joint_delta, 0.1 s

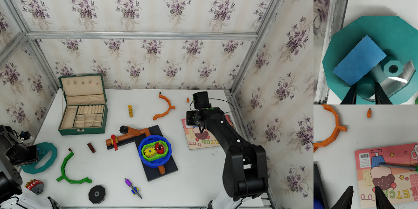R joints 7 96 72 -35 5 8, 416 -259 131, 53 0 -85, -2 -100 -1, 34. L joints 40 96 59 -44 3 21, 244 499 38, 15 5 -99, 33 -94 0, 26. Camera -113 -62 867, 65 -1 -76, 0 -100 2

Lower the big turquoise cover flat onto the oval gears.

R500500500500500500499 L500500500500500500495
